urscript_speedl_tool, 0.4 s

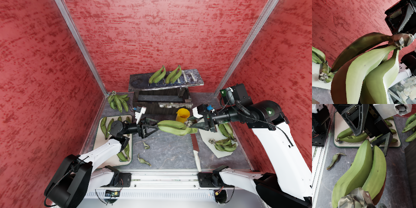R 156 409 232, -82 57 9, -1 -17 98, 26. L 7 501 266, 99 -16 5, -7 -67 -74, 90. Camera 797, 1 77 63, 100 -1 0

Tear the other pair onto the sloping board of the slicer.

speedl(in_tool([0.000, 0.000, 0.000, 0.00, 0.00, 0.00]), a=5) # right
rq_move(211) # right
speedl(in_tool([-0.005, 0.008, 0.097, -0.04, 0.00, -0.03]), a=5) # left
rq_move(0) # left
